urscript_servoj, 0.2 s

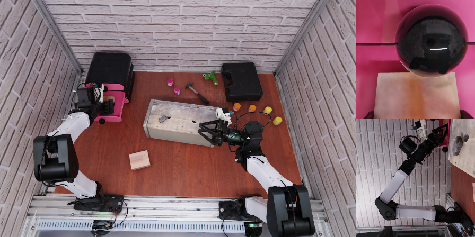R joints 8 71 27 45 -70 91, 262 -107 235, 20 98 0, -3 0 -100, 47. L joints 9 94 57 -9 5 6, 437 354 99, 68 1 -73, 2 -100 0, 72. Camera -94 -28 961, 48 2 -88, 6 -100 1
servoj([0.1481, 1.2446, 0.4739, 0.7803, -1.2250, 1.5886]) # right
rq_move(119) # right
servoj([0.1559, 1.6479, 0.9960, -0.1622, 0.0904, 0.1019]) # left
rq_move(47) # left

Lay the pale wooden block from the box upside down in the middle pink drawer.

rq_move(118) # right
servoj([0.1528, 1.6459, 0.9985, -0.1658, 0.0884, 0.0995]) # left
rq_move(4) # left
